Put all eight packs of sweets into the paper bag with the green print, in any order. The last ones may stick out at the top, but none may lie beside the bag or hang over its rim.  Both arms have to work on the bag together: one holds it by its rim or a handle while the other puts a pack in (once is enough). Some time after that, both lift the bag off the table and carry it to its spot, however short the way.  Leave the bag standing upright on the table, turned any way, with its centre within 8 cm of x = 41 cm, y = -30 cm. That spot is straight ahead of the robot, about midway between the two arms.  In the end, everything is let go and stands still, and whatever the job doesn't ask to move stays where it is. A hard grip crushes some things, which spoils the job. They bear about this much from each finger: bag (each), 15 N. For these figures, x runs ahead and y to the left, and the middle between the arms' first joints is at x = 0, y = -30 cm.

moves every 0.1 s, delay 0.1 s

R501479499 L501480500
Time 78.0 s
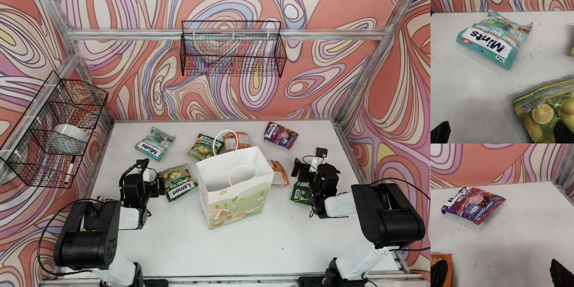C550 R595696386511531595599503488094 L437704372496547588600503503095

R502459499499500501500 L501460499500499499500
R508459495497499507500 L506456498501497494500
R513469493494498513500 L511464497502494488500
R518502485487498519495 L516495490497491483495
R516525479481496523495 L516512486494488479495
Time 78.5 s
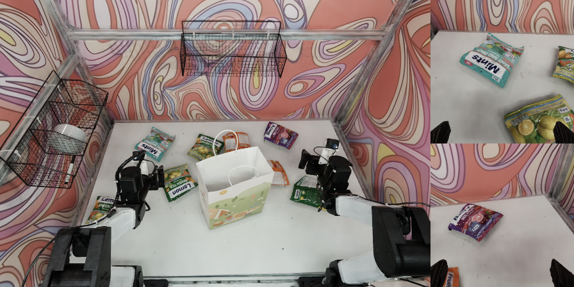C550 R599682385510530595599509487093 L440690372498543590600496504094

R512526477482495526494 L514511486496486477494
R510518477484494528494 L512507486498484476494
R507511478487494528494 L511505486499484476494
R505507479488494529494 L512504487500483476494
R503506477489495529494 L511505486500483476494
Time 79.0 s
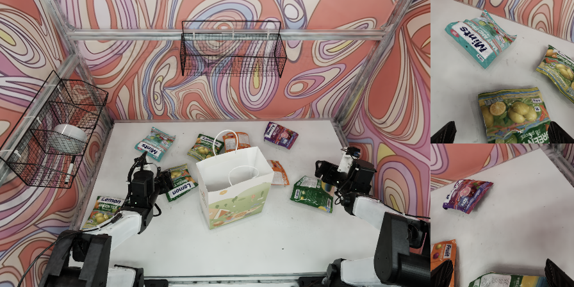C550 R609691375498550586593533482083 L448694368499549587594470517083

R503505476489495529494 L511505486500483476494
R501505474490495529494 L510504486500483476494
R500504474490495529494 L510504487501483476494
R498505473490496530494 L509504486501483476494
R497507473490496531494 L509505486500482476494
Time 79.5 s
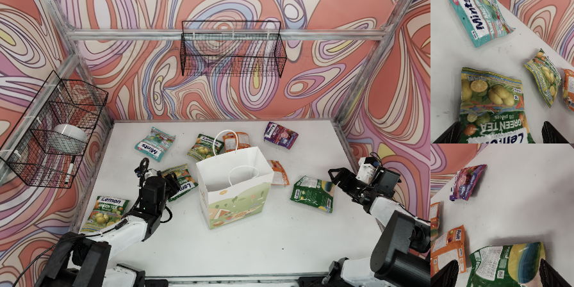C550 R616694366482557580578558476073 L456697363500550587578446531072

R495509472490497532494 L508503486501482476494
R494509471491497532494 L508503486501482476494
R492507471492497532494 L507505485501482476494
R492505471493498532494 L507505485500482476494
R491504472494499532494 L507505485500483476494
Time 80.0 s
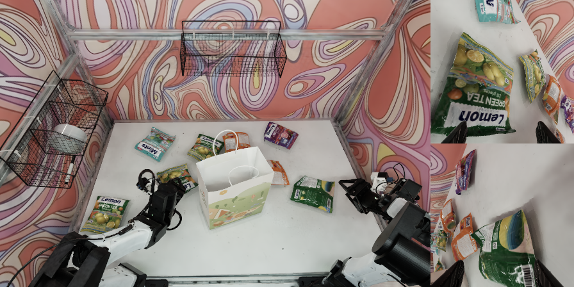C550 R621699356466557574554577465062 L463698358501550587553426542061

R489502473495499531494 L505504485501483477494
R487499480497499525494 L500504488500486483494
R486495489499497518494 L500504489500486485494
R486492495501497512494 L500503490500487486494
R488492498501497509494 L501504489500488486494
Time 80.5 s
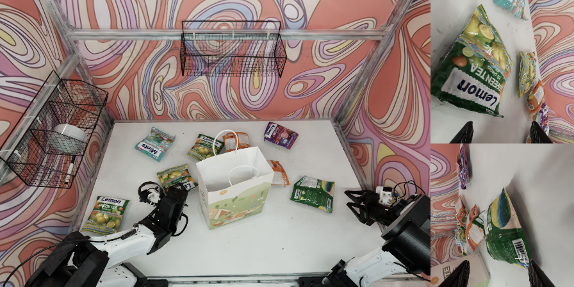C550 R622702348455553572534585459052 L469699354502550587527416547051

R490494498501498508494 L497504492500490491494
R491494498501498508494 L495505492500491492494
R493495499501499507494 L496505492500492493494
R495497499500499505495 L498505491500492492500
R496498499 L499504492500492492500
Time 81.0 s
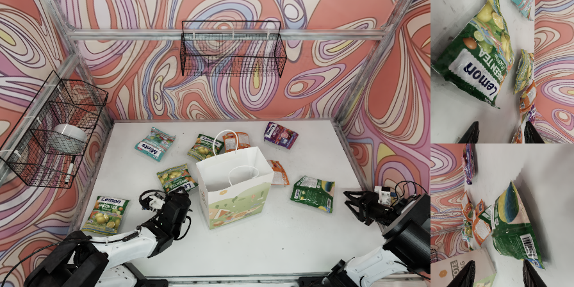C550 R619700348450549572530587461042 L471700351502549587512413549040

L498503493500492493500
L495504494500493496500
L493504495500494499500
L492504496499495501500
L492505497499496502500
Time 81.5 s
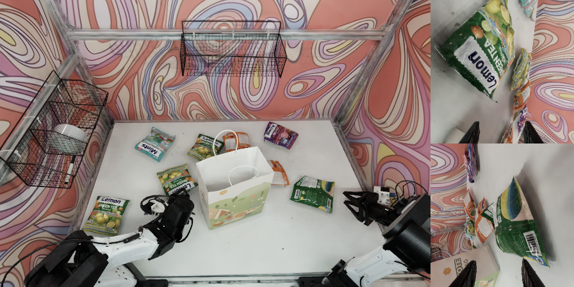C550 R619700348449548571528588461040 L473700350503548588501412548040

L493505497499497502500
L493504497499497502500
L494504497499498502500
L496503497
L498502498
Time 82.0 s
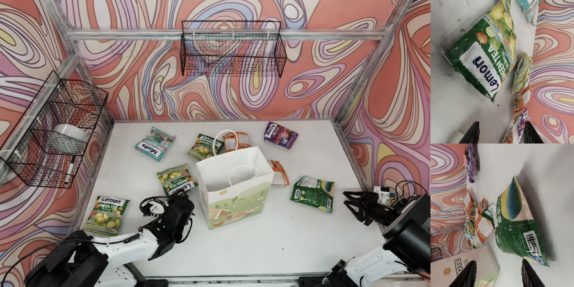C550 R619700348449548571528588461040 L471700349500549587501413549040

hold
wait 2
L500502500
L500505500
L500506501
L501506502
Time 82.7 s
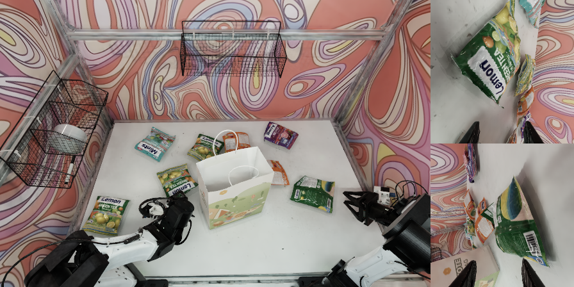C550 R619700348449548571528588461040 L470702348499550587502413550040

L502506503
L502505504503500499500
L502505504503500498500
L502504504504500498500
L502501505504500498500
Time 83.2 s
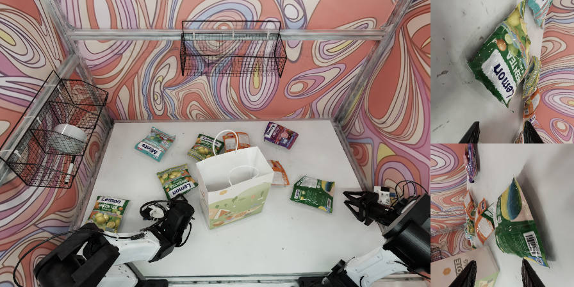C550 R619700348449548572528588461040 L470706348498551586502414551040

L502501505504500498500
L503501505504501498500
L502502504503501499500
L501503504503501499500
L502503505503500499500
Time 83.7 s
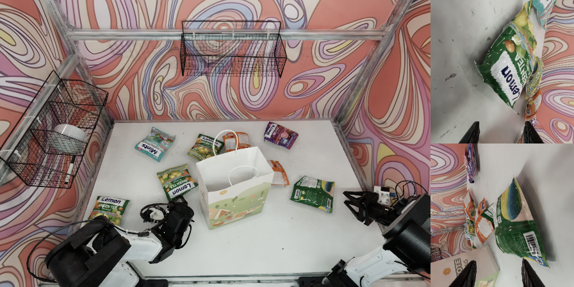C550 R619700348449548572528588461040 L470709348499550587502413550040

L502503505503501499500
L502503505503501499500
L502503504504501499500
L503502504503501499500
L502503505503501498500
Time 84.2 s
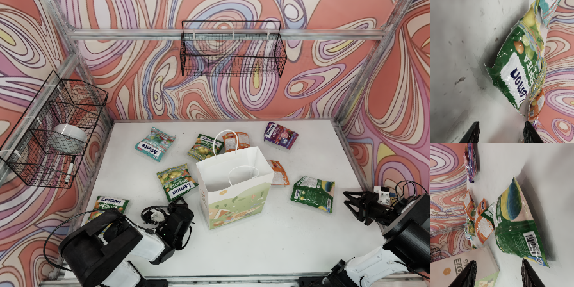C550 R619700348449548572528588461040 L469713347499549587502413549040

L502501506504500498500
L502503504503501499500
L502503504503501499500
L502502505504501498500
L502502505504501499500
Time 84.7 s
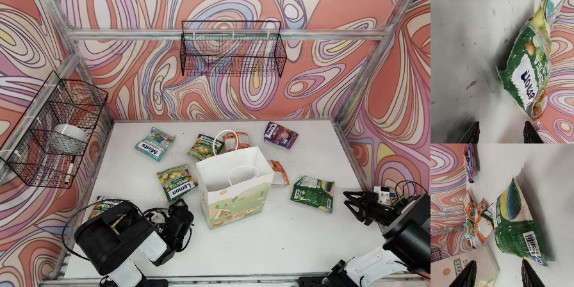C550 R619700348449548571528588461040 L469715348499548588502413548040

L501504504
L500507502
L500500500500500500500
L500500500500500500500
hold
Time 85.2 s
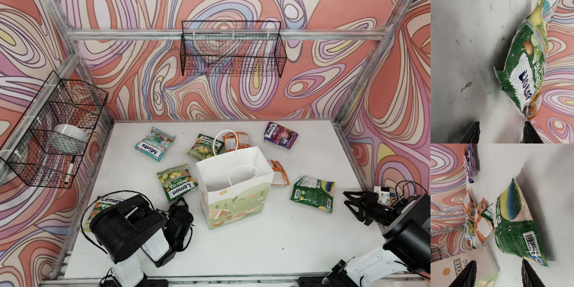C550 R619700348449548571528588461040 L470715349499544590500410544039

L499502500
L499502500
L498503505
L498504509499500501500
L499504513
L501504515498502501500
L504505515498504501500
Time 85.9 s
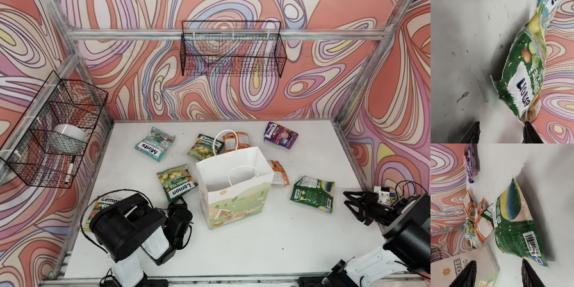C550 R619700348449548571528588461040 L468715351497544590499410544039

L505506514498505501500
L507507514498505501495
L507507514498505501495
L507507514498505501494
L506507514498505501494
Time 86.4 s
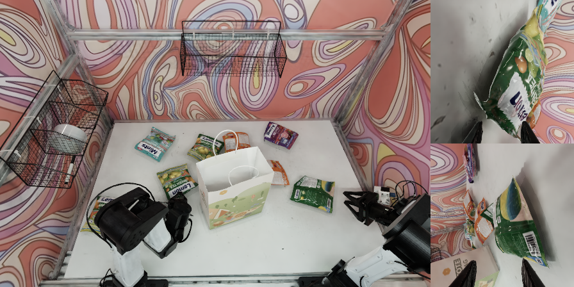C550 R619700348449548571528588461040 L468716356496544590499410544034

L506507514498505501494
L506506515498504500494
L506504514498504500494
L506503513498504500494
L506501512499504501494
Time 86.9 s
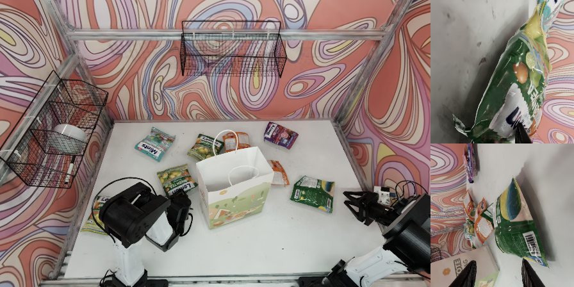C550 R619700348449548571528588461040 L468717361497545589499411545023

L505500511499504501494
L505499512499504500495
L505498512499504500500
L506497511500504500500
L507497508500504500500
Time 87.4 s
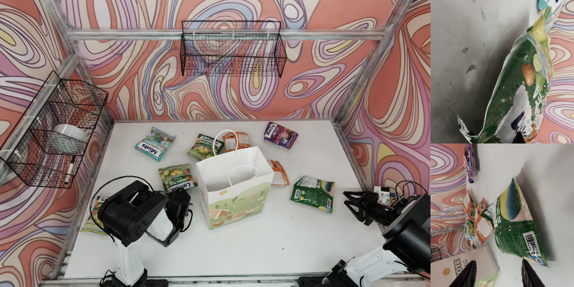C550 R619700348449548571528588461040 L468717364496547588500412547016

L507497506500504500500
L507497505501504499500
L506496505501504499500
L506496506501503499500
L506496505501503499500
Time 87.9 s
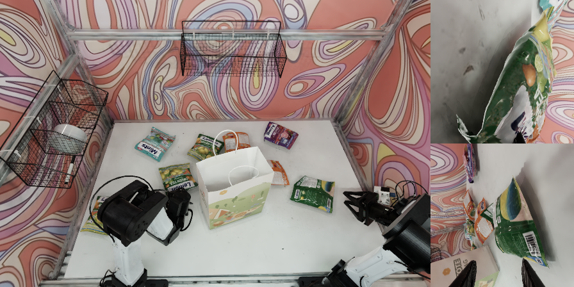C550 R619700348449548571528588461040 L468718365497547588501412548016

L505496504
L503498502
L501498501
L501498501
L500498501
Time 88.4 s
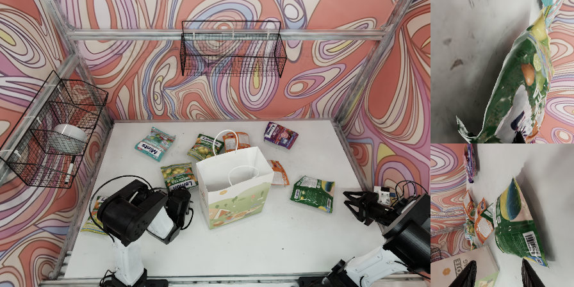C550 R619700348449548571528588461040 L469717366500547588502412547016

L500498501
hold
hold
L500499500501500500493
L500499500501500500493
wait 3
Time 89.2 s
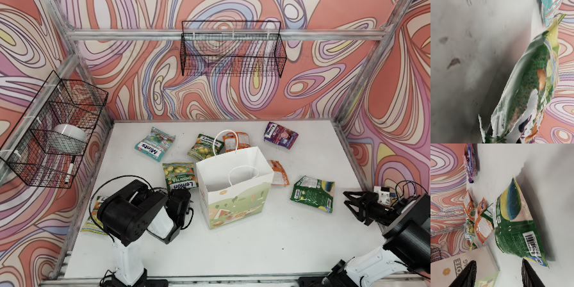C550 R619700348449548571528588461040 L469717366500547588502412547010

hold
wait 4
L499489500
L499479500
L499459500
L500444500
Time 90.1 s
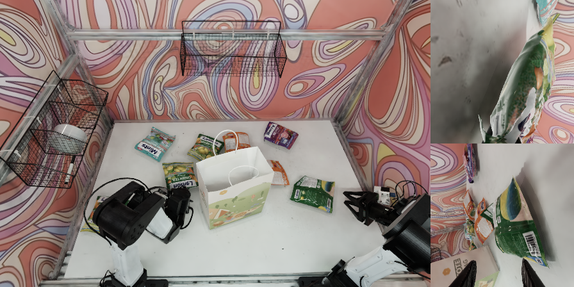C550 R619700348449548571528588461040 L469713366500546589501411546010

L499439500
L499441500496499502500
L497469497493499504500
L496495494491499505500
L495513493490499505500
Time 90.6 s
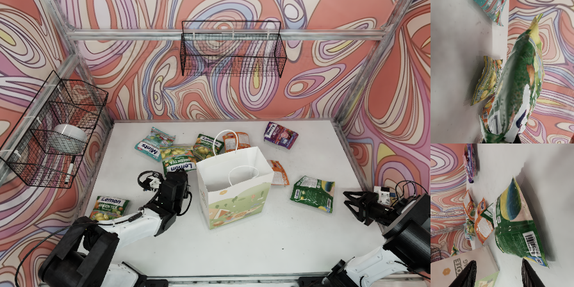C550 R619700348449548571528588461040 L471687368502540592498408540010

L496512495493499504500
L497504498496499502500
hold
L499498501
L500495502
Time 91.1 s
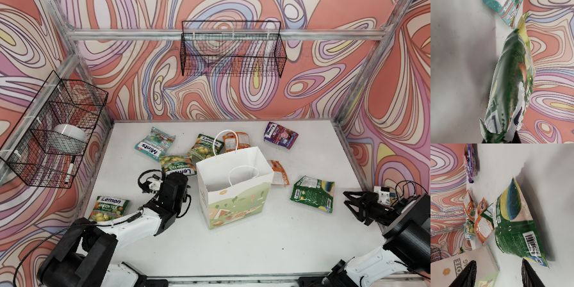C550 R619700348449548571528588461040 L469692366500548588502412548010

L501493503
L500495502
L500497501
L499498501
L499498501
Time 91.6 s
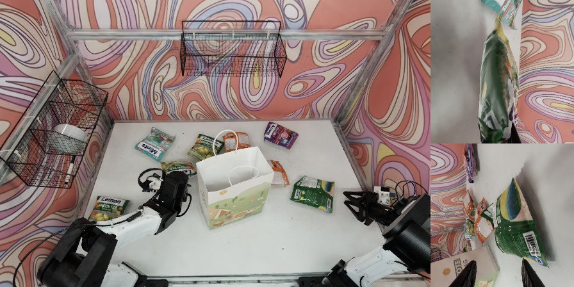C550 R619700348449548571528588461040 L470691366500548588502412548010

L499498501
L500498500
L500498500
hold
L500498500
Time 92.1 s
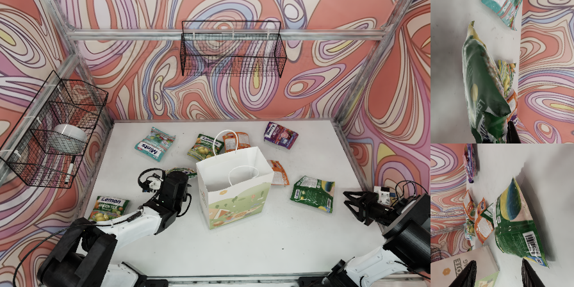C550 R619700348449548571528588461040 L469691366499547588502412547009

hold
hold
hold
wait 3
L501485505500506505500
L503470509498512510500
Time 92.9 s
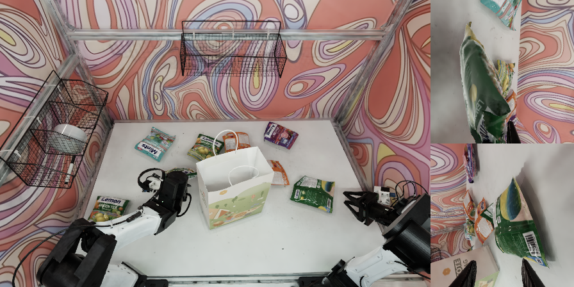C550 R619700348449548571528588461040 L469691366499547588502412547009

L505457512497518515500
L508455511496522517500
L509465505492525520500
L508476500489526522500
L508479497488527523500
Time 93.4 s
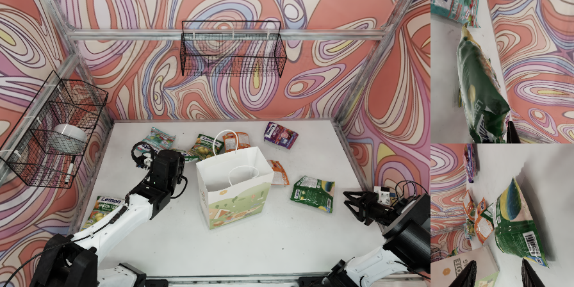C550 R619700348449548571528588461040 L469669373507544590521411542009

L508476495489527522500
L508474491490528521500
L508474488491528521500
L507477484491528520500
L507480481491529520500
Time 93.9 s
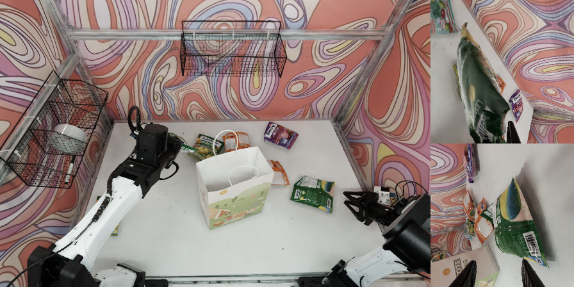C550 R619700348449548571528588461040 L469651374518550585550421536009

L506483477491529520500
L507485475492529520500
L507488470492529519500
L507489468492529519500
L507490464493529518500
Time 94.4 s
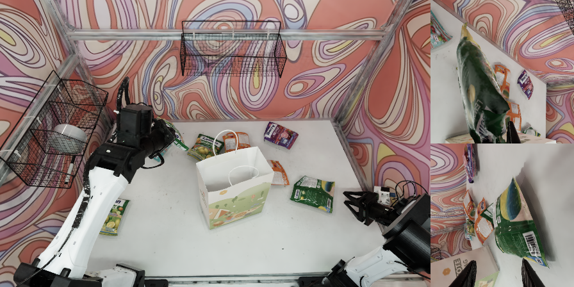C550 R619700348449548571528588461040 L468635368528556578574436519009

L507490463494529517500
L508492460495529517500
L508493458495529516500
L509494458496529516500
L510496459497529515500
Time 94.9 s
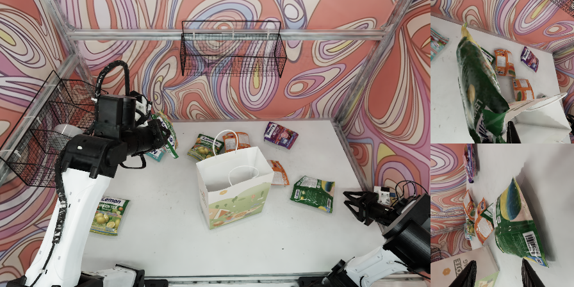C550 R619700348449548571528588461040 L468624357536561571587451498009

L512498460498529515500
L514499461499529514500
L517500464500529514500
L519500467501529513500
L523502472502529512500
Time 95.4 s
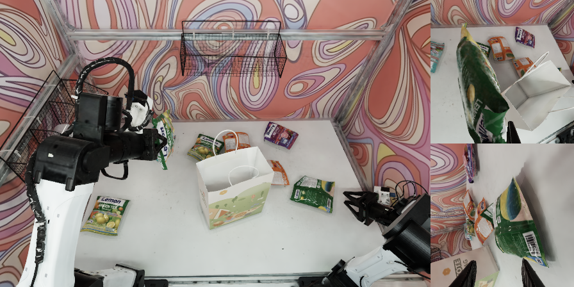C550 R619700348449548571528588461040 L469616342544564563590471467009

L525503476503529512500
L529504482504529511500
L531503487505528511500
L533504495506527511500
L534504501507526511500
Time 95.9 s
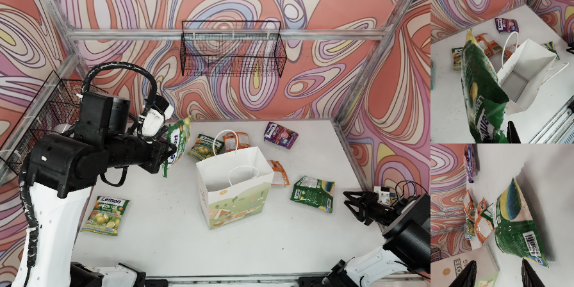C550 R619700348449548571528588461040 L478613335552565555578489439009

L535505507508525511500
L536506511509524512500
L537506515510523512500
L538505518511523512500
L539506521513523512500
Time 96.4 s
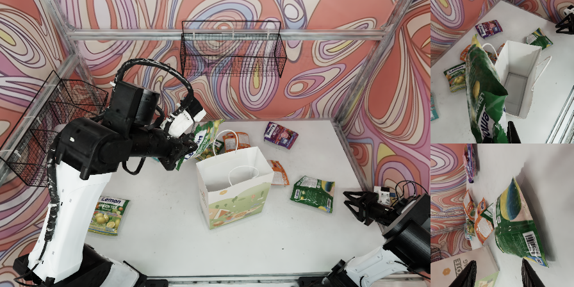C550 R619700348449548571528588461040 L490612338558566547558507419009

L540507521513523512500
L541510520514523512500
L542510520514522512500
L540512519514521511500
L537511517513519509500
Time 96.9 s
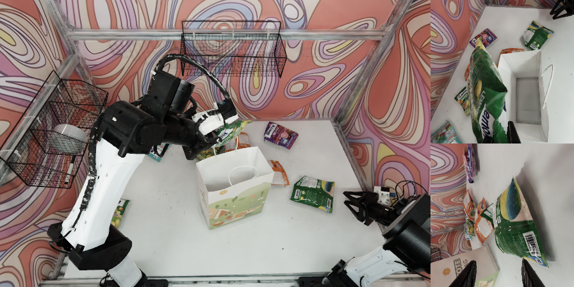C550 R619700348449548571528588461040 L504614345559568543533529410009

L532511514511516508500
L523507510507512505500
L521505509506511503500
L519506507505510503500
L520507506504509503500
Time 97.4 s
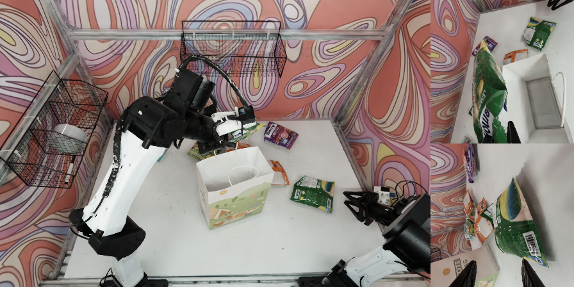C550 R619700348449548571528588461040 L512617349559568543517541411009

L521508506503509503500
L520509506503508503500
L518510505502508503500
L518510504502507503500
L517509505501507502500
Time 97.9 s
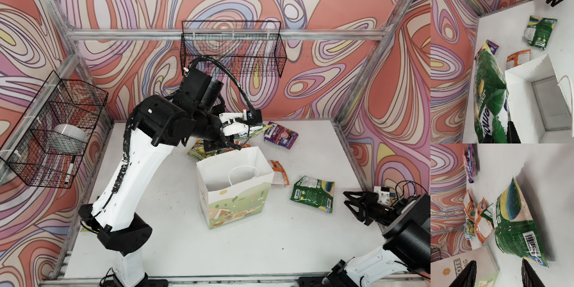C550 R619700348449548571528588461040 L515617351559568543509547412009

L515509504500506501500
L512508503499505500500
L510507501499504500500
L510507501498504500500
L510508501498504500500
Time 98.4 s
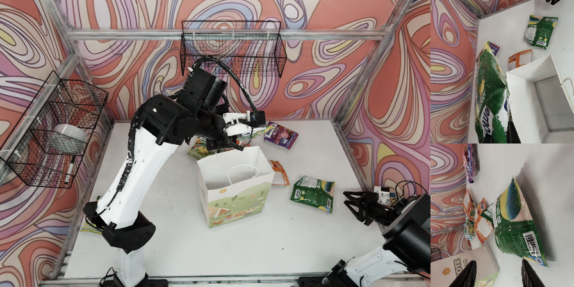C550 R619700348449548571528588461040 L517618352559568543506550413009

L510508501498503500500
L510507500498503500500
L509507499498503499500
L507505499498502499500
L504502499
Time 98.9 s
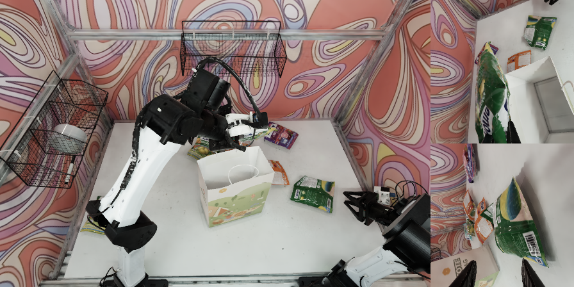C550 R619700348449548571528588461040 L519620352560569541504549413009

L500495498
L499495498
L499496498
L499496499
L498496499
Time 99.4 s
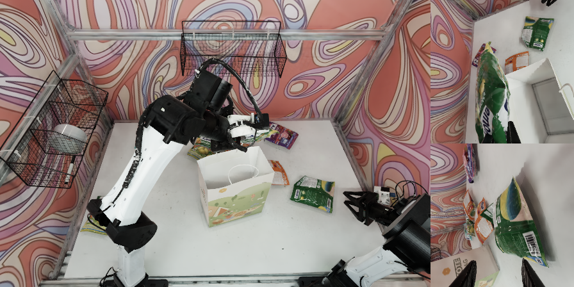C550 R619700348449548571528588461040 L520621352560569540503548412009

L498497498
L498497498
L498497498
L498497499
L498497498
L498497498
L498497499
L498498499
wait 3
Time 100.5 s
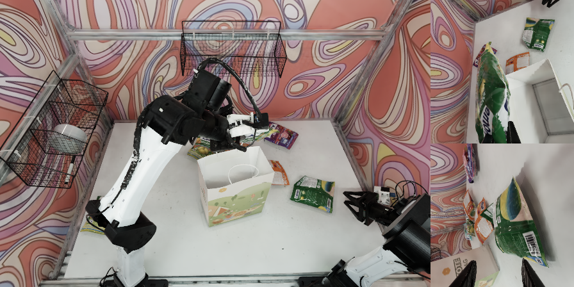C550 R619700348449548571528588461040 L520619352561568540504549413009

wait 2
L500498492494496497500
L499495485489491494500
L499492477484488491500
L497491473481486490500
L493499476480486493500
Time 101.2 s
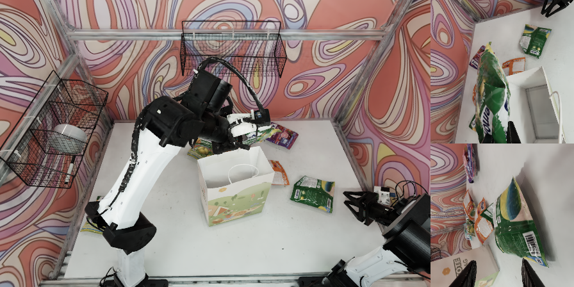C550 R619700348449548571528588461040 L520617348563567539513541410009

L491509481479487496500
L487527490478491503500
L485543498478495508500
L489541501482498509500
L487545504483499511500
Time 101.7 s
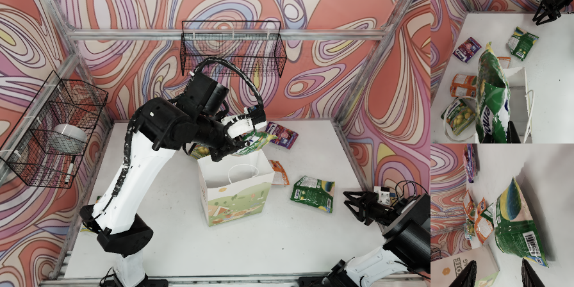C550 R619700348449548571528588461040 L517620344561572533526521406009

L487544504483500511500
L491541503485501510500
L490548505484502512500
L492554506483503513500
L494563508481503514500
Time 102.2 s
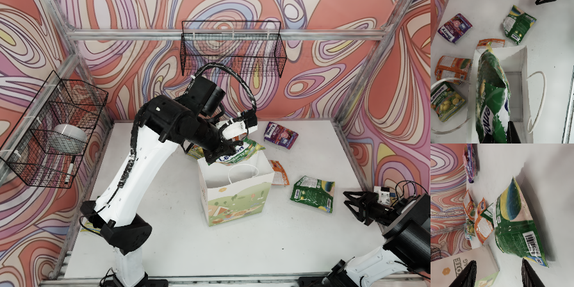C550 R619700348449548571528588461040 L513629346555580525527511404009

L496567510481503515500
L498553505484503512500
L500550504486504511500
L500551503486504512500
L499544501487503510500
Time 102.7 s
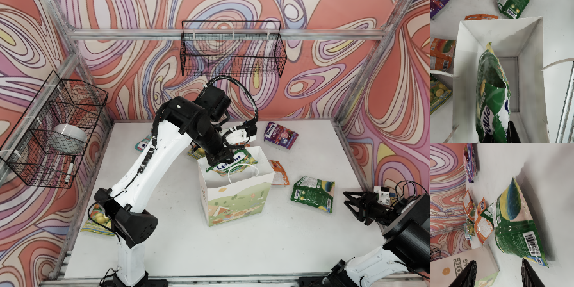C550 R619700348449548571528588461040 L513645349545588513526501403009

L500551502487503512500
L499556501487502514500
L499546500489502512500
L498551500490502515500
L497555498490501517500
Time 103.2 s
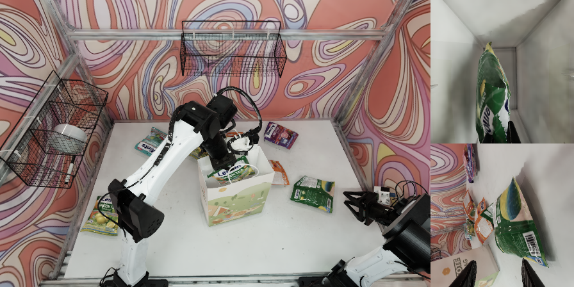C550 R619700348449548571528588461040 L514657351538592504525494403009

L495548495491502515500
L494550495491501516500
L492548497491500516500
L491547496491500516500
L491542495491500514500
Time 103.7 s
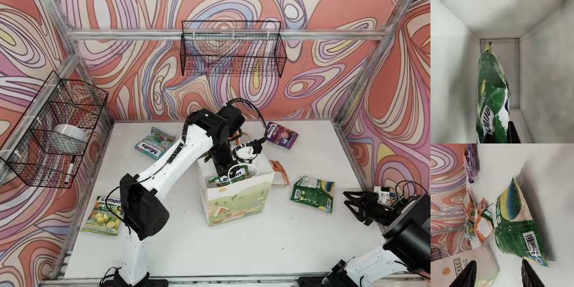C550 R619700348449548571528588461040 L515668352529596500524493403009

L489539494491500514500
L488535493492500513500
L489538491491500513500
L489540490489501513500
L490540486487501513500
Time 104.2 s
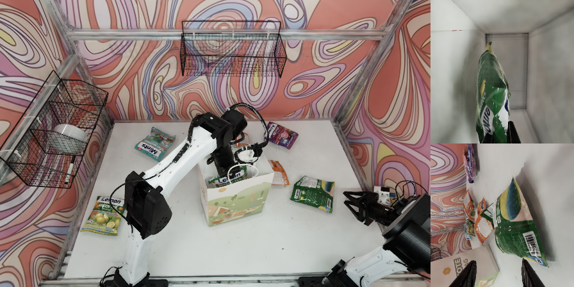C550 R619700348449548571528588461040 L515673354524597503526496403009

L491541484486501513500
L490543484486501513500
L490544484486501514500
L489533487488500511500
L489523489491500509500
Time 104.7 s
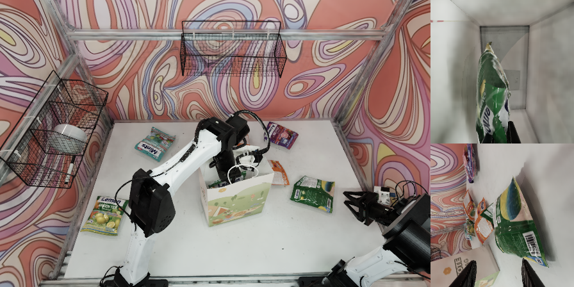C550 R619700348449548571528588461040 L515680353519598498525493403009

L489520488491500509500
L488520488491501509500
L488520488491501509500
L488520488491501509500
L488518488491501509500
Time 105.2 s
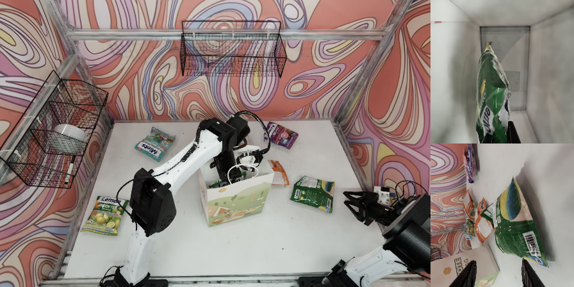C550 R619700348449548571528588461040 L515681353518598497526493404009

L489514489493500508500
L491506491496500505500
L494501494498500503500
L497498497
L499496499
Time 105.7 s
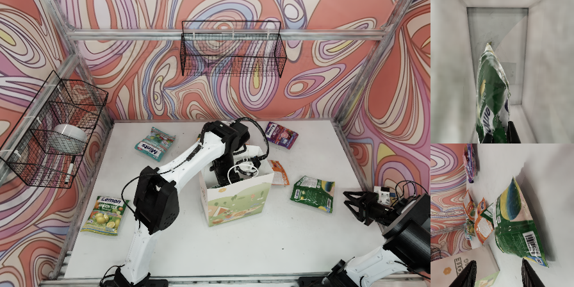C550 R619700348449548571528588461040 L512686351511599490526487404009

L500496501
L501496501
L501496502
L501496502
L501496501
L501496501
L501496502
L501496502
L501497501
